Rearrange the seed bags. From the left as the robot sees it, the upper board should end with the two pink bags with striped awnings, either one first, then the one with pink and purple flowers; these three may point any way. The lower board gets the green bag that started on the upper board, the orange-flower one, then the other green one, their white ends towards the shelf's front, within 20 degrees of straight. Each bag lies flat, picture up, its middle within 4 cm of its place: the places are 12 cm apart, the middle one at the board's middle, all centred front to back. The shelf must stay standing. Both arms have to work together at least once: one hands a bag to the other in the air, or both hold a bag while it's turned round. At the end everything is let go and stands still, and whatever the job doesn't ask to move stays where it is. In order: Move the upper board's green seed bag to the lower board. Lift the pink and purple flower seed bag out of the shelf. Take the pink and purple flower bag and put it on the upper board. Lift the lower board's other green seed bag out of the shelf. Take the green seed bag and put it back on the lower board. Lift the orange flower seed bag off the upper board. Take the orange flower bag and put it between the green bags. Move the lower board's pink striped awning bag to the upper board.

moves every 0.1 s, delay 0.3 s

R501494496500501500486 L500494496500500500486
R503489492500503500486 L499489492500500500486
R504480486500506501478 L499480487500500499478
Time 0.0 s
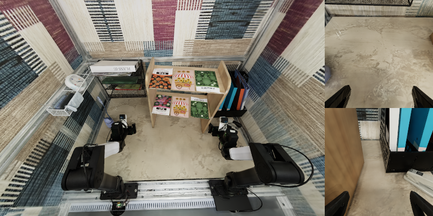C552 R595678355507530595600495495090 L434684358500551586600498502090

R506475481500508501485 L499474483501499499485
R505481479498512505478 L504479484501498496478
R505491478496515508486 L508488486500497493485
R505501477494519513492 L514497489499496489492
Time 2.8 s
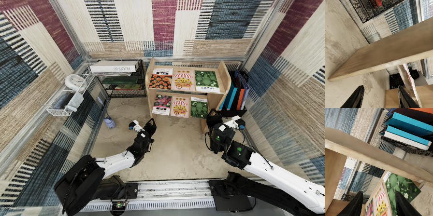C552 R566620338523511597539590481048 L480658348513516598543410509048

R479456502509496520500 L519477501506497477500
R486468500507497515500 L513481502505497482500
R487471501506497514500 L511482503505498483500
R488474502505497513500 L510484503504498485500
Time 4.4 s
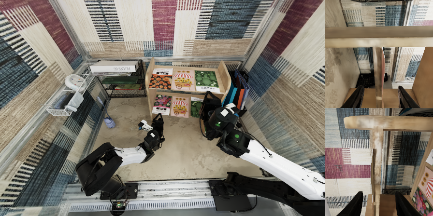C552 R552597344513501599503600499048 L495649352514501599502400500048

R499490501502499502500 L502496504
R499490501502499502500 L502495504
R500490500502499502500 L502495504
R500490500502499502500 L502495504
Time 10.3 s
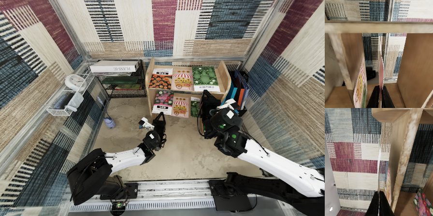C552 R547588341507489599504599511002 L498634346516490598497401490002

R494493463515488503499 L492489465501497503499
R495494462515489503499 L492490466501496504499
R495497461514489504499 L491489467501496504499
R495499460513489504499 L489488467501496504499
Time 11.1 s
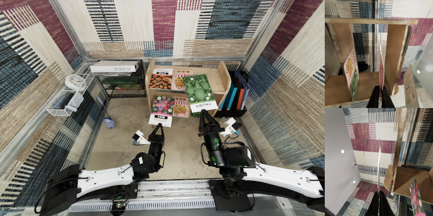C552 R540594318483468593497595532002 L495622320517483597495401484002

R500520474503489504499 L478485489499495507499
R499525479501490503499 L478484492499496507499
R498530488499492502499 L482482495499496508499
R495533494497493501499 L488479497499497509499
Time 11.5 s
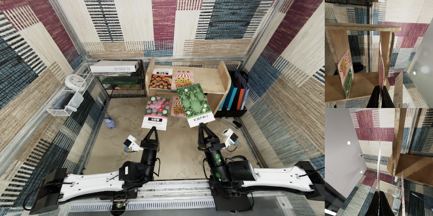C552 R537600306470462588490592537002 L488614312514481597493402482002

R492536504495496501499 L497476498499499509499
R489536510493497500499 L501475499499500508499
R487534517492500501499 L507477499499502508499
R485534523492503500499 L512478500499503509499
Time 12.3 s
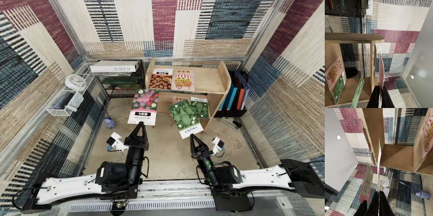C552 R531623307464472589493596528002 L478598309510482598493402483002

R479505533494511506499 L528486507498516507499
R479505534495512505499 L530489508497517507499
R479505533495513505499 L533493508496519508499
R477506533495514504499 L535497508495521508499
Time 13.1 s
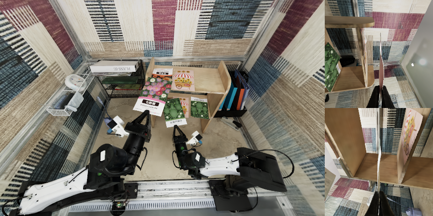C552 R515635327485484597499599516002 L486585313530485594494401486002

R477510534494516500499 L528500503492525507499
R477511535494516499499 L527500502492526506499
R479512535494514499499 L524501500492524505499
R483513533494512498499 L522502498493521505499
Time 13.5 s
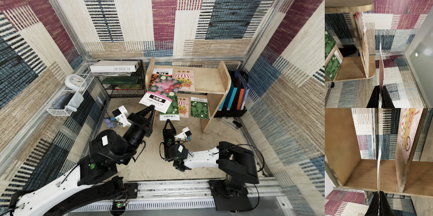C552 R506636336500488599498599512002 L491582317547490588497400490002

R490512525495508498499 L519502495494517503499
R495514522495504498499 L513500495496512502499
R496516519496501498499 L509500497497508501499
R496516520496499498499 L506499499497505500499
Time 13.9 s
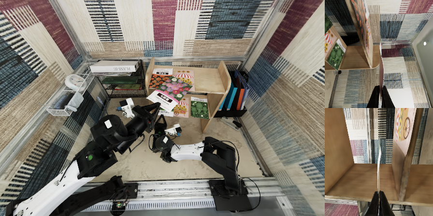C552 R498638346514492599498600508002 L497582319562499578502400497002

R495515519497498499499 L504497500498503500499
R494512516498497499499 L503496501
R492511513498497500499 L501497502
R492510511498496500499
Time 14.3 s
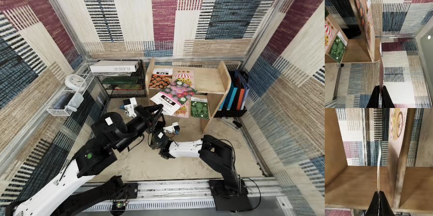C552 R498642350516496599500600504002 L499583318568502573504400499002

R492510511498496500499
R494510511498496500499
R494510511498497500499
R495508510
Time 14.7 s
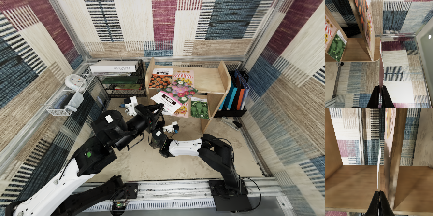C552 R496645352515498599500600502002 L499582318569502572504400500002

R496506509
R497504508
R497502508
R498502506
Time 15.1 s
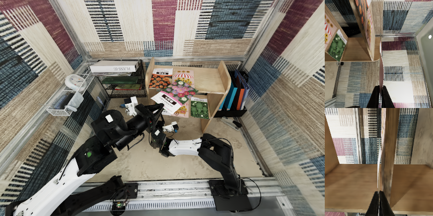C552 R496647353513499599500600501002 L500582318569502572504400500002

R499501503
hold
hold
hold
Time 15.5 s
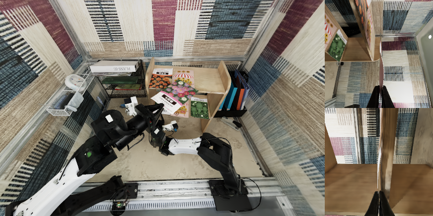C552 R495647355512500599500600500002 L500582318569502572504400500002

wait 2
R500500500501500500540 L500499500
R500499500501500500540
R500500500500500500540
R500500500500500500540
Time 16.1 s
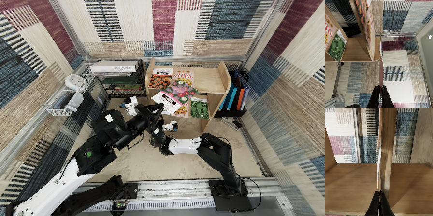C552 R495648355511500599500600500009 L500582318569502572503400500002

R500498500500500500532
R500496500500500500513
R500495500
R500494500
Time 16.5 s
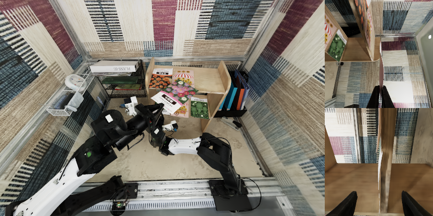C552 R495648355511500599500600500073 L500582318569502572503400500002

R500494493
R499494486
R500492477500499500500
R501490469
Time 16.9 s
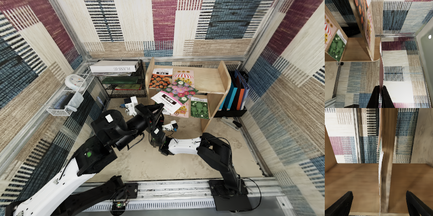C552 R495647355511500599500600500079 L500582318569502572503400500002

R507485467500494500500 L500500499500502500499
R515475470501490502500 L500500498500504500499
R524466476501484503500 L499501497500506500499
R525462480502478504500 L499501496499507500499
R523464480501474503496 L499502494499509500499
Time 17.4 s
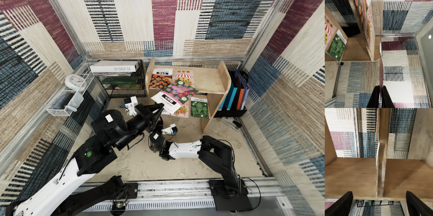C552 R494648348507501600503600499079 L500582318569502572503400500002

R520469480501471502500 L500502492499510500499
R519474481500470501492 L499502491499511500499
R518477481500470500494 L500503490499511500499
R516478479499469499491 L500504490499511501499
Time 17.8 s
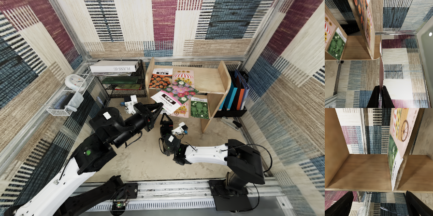C552 R503637341487499599500600501077 L499582319573502569503400500002

R516480477499468498494 L501505489498512501499
R515482475498467498492 L501506490498512501499
R515486473498467497495 L501505490498512501499
R513488472497466496492 L501505489499512501499
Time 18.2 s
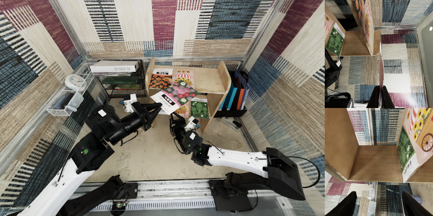C552 R512626337462497592498600503066 L498582318578502563503400499002

R513491470497466496494 L500505489499512501499
R513490467497465496491 L500505489499513501499
R512487464497464497494 L499505490499513501499
R512481462497464498500 L500506490499514501499
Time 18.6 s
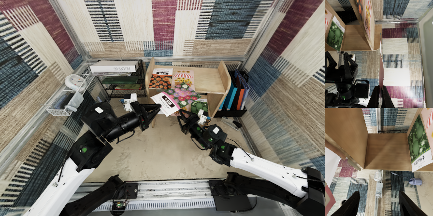C552 R521616333439495579497600504057 L497582317583503556503400500002

R513473460498465499500 L500506490499514501499
R513468457499466500500 L500507491499516501499
R513467456499467500500 L500507491499517501499
R513465456498468500500 L499506491500519500499
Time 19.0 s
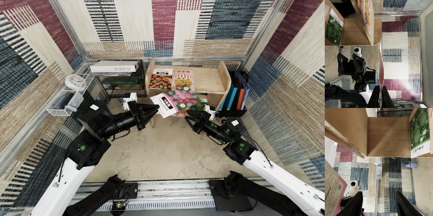C552 R529612329420499560499600501050 L496582316588502548503400500002

R513464458498470500500 L499504490501521500499
R511464463498473499500 L499503489502523499499
R510468468498476499500 L500503488502524499499
R506478474497481499500 L501501487502520499499
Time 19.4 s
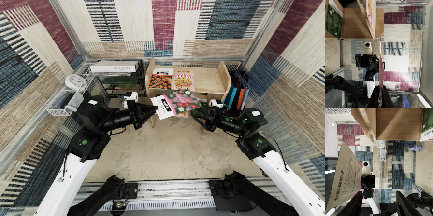C552 R536601322408499538499600501050 L494584316593504536503400502002

R504482479497483499500 L502500487502518498499
R502483483497485499500 L502499487503517498499
R502485488499489499500 L501499491502513499499
R496488489499490499500 L501501494500510499499
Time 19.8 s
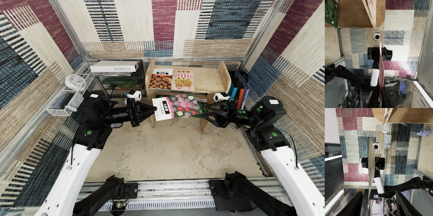C552 R539590316402499519499600500050 L494586315598503518502400502002

R491492489500490500500 L500501495499507500499
R490493491501491500500 L500500495500505500499
R490496491501493500500 L499501497499503500499
R490494491502494500500 L499502499
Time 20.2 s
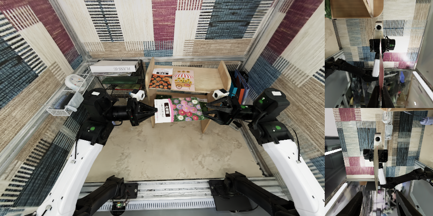C552 R539586315400500509500600497050 L494585313600501507501400500002

R490493490503495500500 L499502500
R490494491503495500500 L500502500
R490496492503496501500 L500502501
R493496493503497501473 L500502501
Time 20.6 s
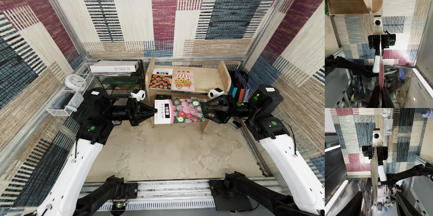C552 R536586315400501502501600496050 L494585312600500503500400499002

R496496494503499501473 L500502501
R499496496502500501485
R499497496
R499497497
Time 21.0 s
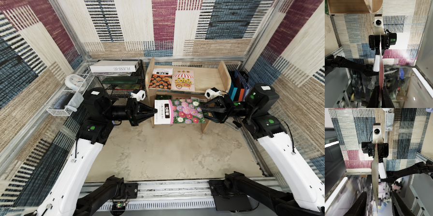C552 R534586314400501497501600497030 L494585312600500503500400500002

R499497497
R499498497
R499499497
R500500497
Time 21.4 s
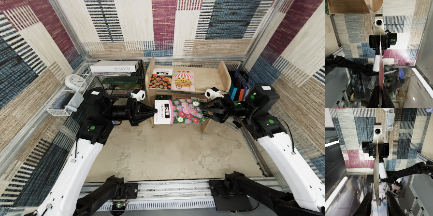C552 R534585314400501497501600497022 L494585312600500503500400500002

R500500498
hold
hold
hold
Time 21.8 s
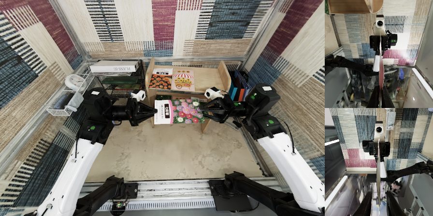C552 R534585313400500496500600498022 L494585312600501503501400500002

hold
R500501501500500499478
R500501500500500499478
R500500500500500500493
hold
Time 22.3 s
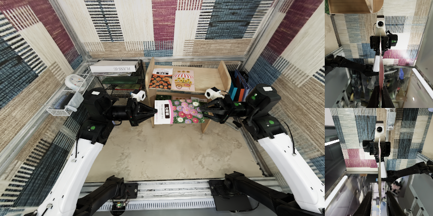C552 R534585313400500497500600498015 L494585312600501503501400501002

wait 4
L500499500501501500540
L500500500501501500540
L500500500501500500532
L500499500501500500508
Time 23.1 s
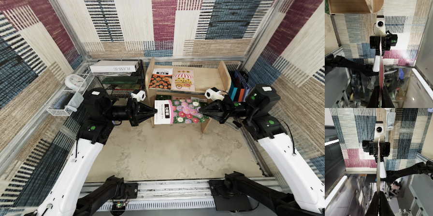C552 R534585313400500497500600498002 L494585312600501503501400501008

hold
L501500500
R502500500 L494500500500499500500
R504500500 L488501500500497500500
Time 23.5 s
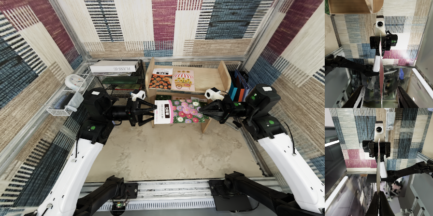C552 R534585313400500497500600497002 L494585312600501503501400500046

R506500502501503499499 L486504501500494500500
R507500503500505499499 L488508498500493500500
R509499506500509499499 L497514499500492499500
R510497507500513499499 L504518504500490499500
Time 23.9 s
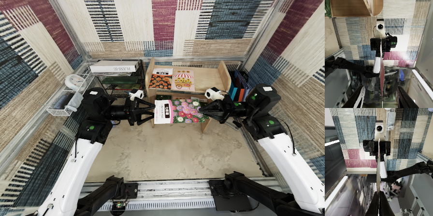C552 R534585313400500497500600498002 L492585314600501506501400500046

R511496511501518499499 L514522510500486499500
R511497514501522499499 L521524514500483499500
R510498518500524500499 L525524516501480499500
R510501521499526500499 L525522520502477499500
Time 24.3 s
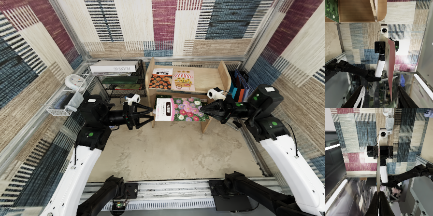C552 R535585314400501504501600497002 L491591314599501514501400501046

R510504524498526500499 L525520523502475498500
R508509525496526500499 L524518524503474498500
R508510526496526501499 L523517525504473497500
R509511526496526501499 L523515526504473497500
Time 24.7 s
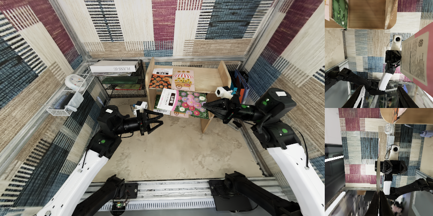C552 R538582317403499526500600502002 L501602315596504526503400504046

R511509525497527501499 L523515527503473496500
R512507525498528501499 L523516528503473496500
R513507524498528501499 L522515526503473495500
R514507525498528501499 L521513525504473495500
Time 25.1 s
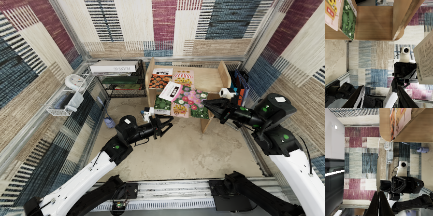C552 R539583322411499546499600501002 L511611318590505543504400503046

R516508525498529501499 L520511523504473494500
R517507524499529501499 L519510522504474494500
R518506522500529501499 L519511521504474494500
R519503521501529501499 L520511520504475494500
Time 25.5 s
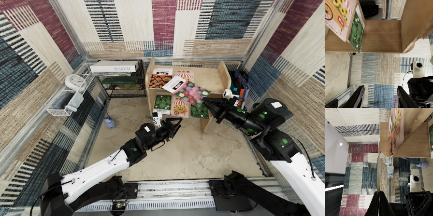C552 R539583326424498565498600501002 L522621324579507560506400504046

R520501520501530501499 L521508519504475493500
R521501519502530500499 L521502518505476492500
R520503519502530499499 L521498517505476491500
R520504519501530499499 L521501516505477491500
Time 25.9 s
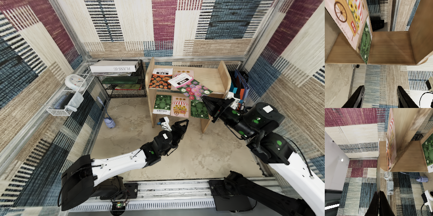C552 R541585331441498581497600500002 L532633328565508576508400504046

R520505518501529499499 L522505515504477492500
R520504516501529499499 L523509513503477493500
R520504515501529499499 L523511512502478494500
R519504513501528498499 L523513511502478495500
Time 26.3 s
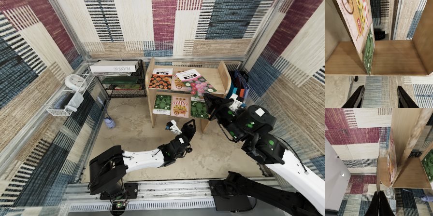C552 R544585335463496593497600503002 L542639333549504587506400502046

R519505514501526498499 L519513511502480496500
R519505513500523498499 L516513511501483497500
R519508515499518499499 L510508513501487498500
R517512516498513499499 L506503514500491498500
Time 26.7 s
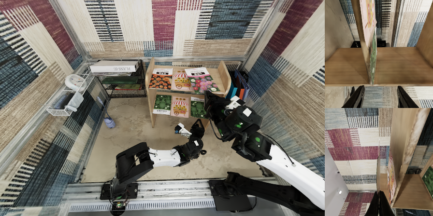C552 R547585339487495599498600505002 L552644338531501595502400500046

R513510513498509498499 L503500510500495498500
R511512512498507498499 L502501509500497499500
R507514511497504498499 L501505510
R505514510497503498499 L502507509
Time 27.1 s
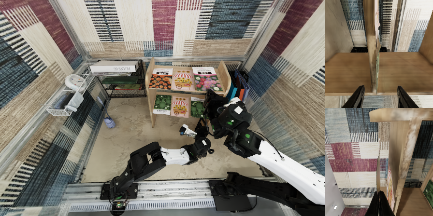C552 R551587343503495600498600505002 L556647342520499598500400499046

R504516509497503498499 L503507508
R503518508496502498499 L504506507
R503518508496502498499 L504505507
R503518507496502498499 L504506508
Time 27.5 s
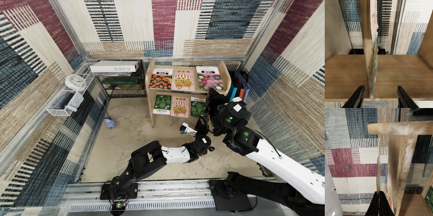C552 R554587345508495600498600505002 L556646344518498598499400498046

R503519507496503497499 L504507508
R503520507496503497499 L505507508
R503517506496502497499 L505507505
R502513505497502498499 L506506503
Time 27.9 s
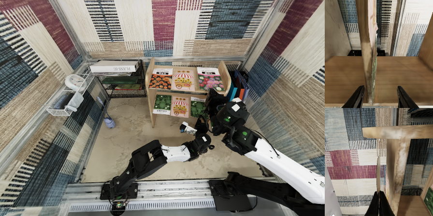C552 R555589346510496599497600504002 L556646346517498599499400498046

R502511504497501498499 L506507501
R501510504497501498499 L506507501
R501510504497501497499 L505507501
R501510504497501497499 L505506500
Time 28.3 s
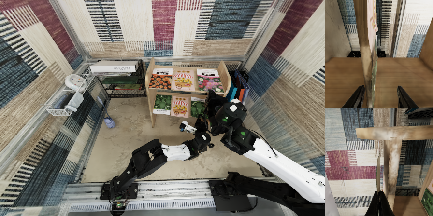C552 R555591346511498599498600503002 L555646348516498599499400498046

R501510504497501497499 L504506500
R500509503498501497499 L503503500
R499506501 L502501500
R499503500
